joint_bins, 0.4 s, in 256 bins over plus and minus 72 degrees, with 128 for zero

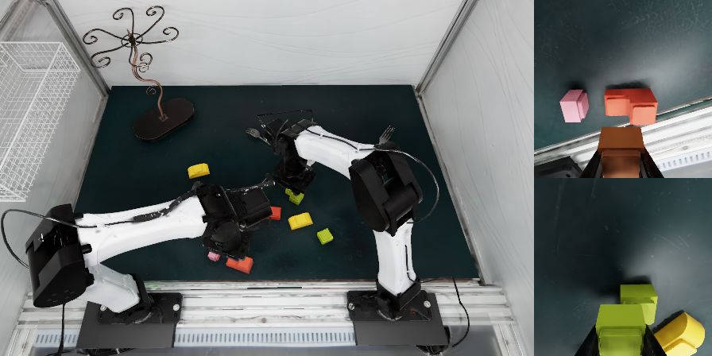R joints 35 119 88 -60 0 71, 314 -83 50, -1 -1 -100, -58 -82 1, 31. L joints -62 88 62 -64 0 -41, 119 76 103, -1 -2 -100, -36 -93 2, 29. Camera -115 -15 861, 50 1 -87, -1 -100 -1

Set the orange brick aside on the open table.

128 128 128 128 128 128 0 128 128 128 128 128 128 0
